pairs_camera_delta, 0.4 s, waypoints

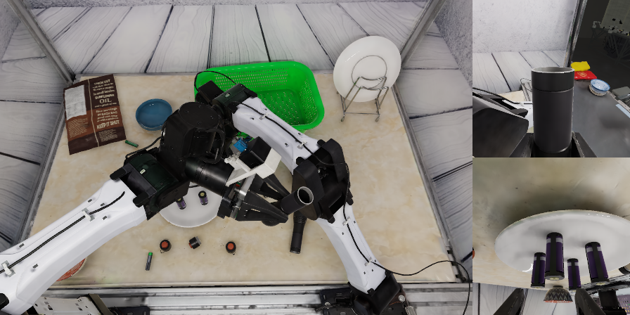R -86 22 806, -44 63 64, 47 77 -43, 45. L 74 78 478, 90 44 -10, -41 71 -57, 28. Camera 800, -1 -49 -87

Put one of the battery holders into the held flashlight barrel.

R: position x=-13 y=+30 z=+27 rotation rx=-0.3 ry=+0.3 rz=-0.1 grip=-1 | L: position x=+0 y=+0 z=+0 rotation rx=-0.1 ry=-0.1 rz=+0.1 grip=-28
